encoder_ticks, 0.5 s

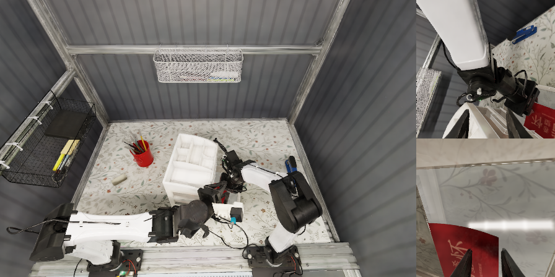R joints 24 96 53 -33 -10 39, 280 -140 25, 13 26 -96, -21 -94 -28, 31. L joints -82 84 58 10 -39 53, 165 -113 268, 72 -65 -22, -45 -20 -87, 43. Camera -118 -56 886, 63 -1 -77, -2 -100 -1
2325,3138,2648,1676,1938,2493,31,1110,3005,2706,2165,1603,2654,43

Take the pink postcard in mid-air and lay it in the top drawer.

2305,3108,2618,1734,1851,2497,21,1110,3005,2706,2165,1603,2654,44
